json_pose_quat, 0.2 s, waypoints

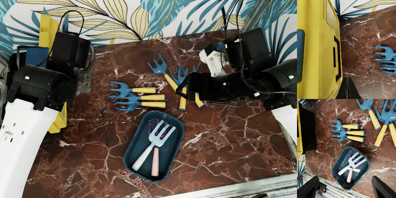R 350 -156 278, 33 46 -82, -1 -87 -49, 88. L 460 179 270, 60 23 -76, -6 -94 -33, 0. Camera 145 1 757, 39 -6 -92, -16 -99 0
{"right": {"position": [0.350, -0.156, 0.278], "rotation": [0.250, -0.953, 0.047, -0.163], "gripper": 0.088}, "left": {"position": [0.460, 0.179, 0.270], "rotation": [0.149, -0.936, 0.081, -0.309], "gripper": 0.000}}

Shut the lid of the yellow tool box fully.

{"right": {"gripper": 0.089}, "left": {"position": [0.467, 0.187, 0.265], "rotation": [0.163, -0.918, 0.058, -0.357]}}
